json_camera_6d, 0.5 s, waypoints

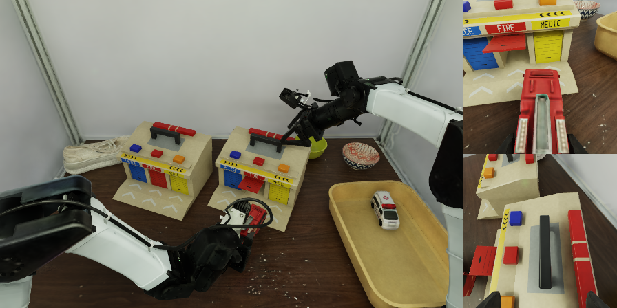R 154 -55 798, -71 33 62, 39 -55 74, 68. L 26 187 710, 47 -21 86, 86 35 -38, 41. Camera 669, 0 -78 -63
{"right": {"position": [0.154, -0.055, 0.798], "rotation": [-0.585, -0.768, -0.260, 0.394, -0.549, 0.737], "gripper": 0.068}, "left": {"position": [0.026, 0.187, 0.710], "rotation": [0.226, -0.912, -0.343, 0.856, 0.354, -0.377], "gripper": 0.041}}

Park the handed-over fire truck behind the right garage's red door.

{"right": {"position": [0.158, -0.056, 0.805], "rotation": [-0.592, -0.763, -0.260, 0.406, -0.561, 0.721], "gripper": 0.069}, "left": {"position": [0.016, 0.162, 0.747], "rotation": [0.161, -0.936, -0.314, 0.911, 0.263, -0.317], "gripper": 0.000}}
